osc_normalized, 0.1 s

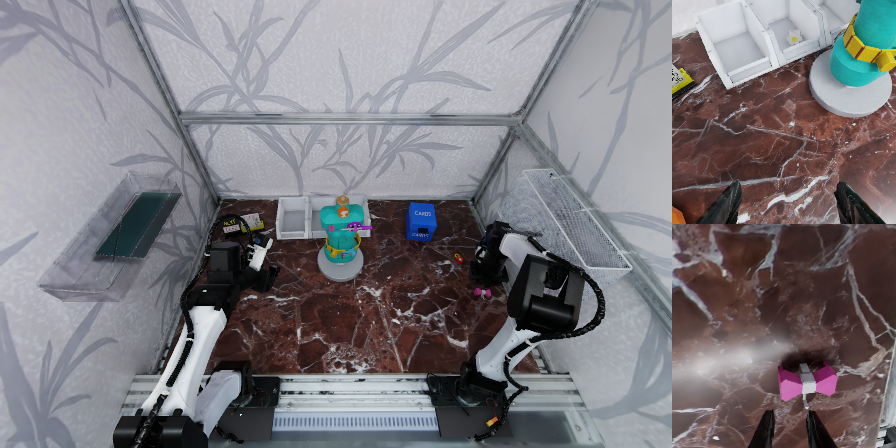R 297 -432 61, -5 -13 -99, -18 -97 14, 19. L 288 249 193, 69 -33 -65, -43 -90 0, 56. Camera -120 57 887, 63 -1 -77, 0 -100 1

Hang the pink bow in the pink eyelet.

[0.003, 0.000, 0.002, 0.000, 0.000, 0.000, 0.57, 0.000, 0.000, 0.000, 0.000, 0.000, 0.000, -0.24]
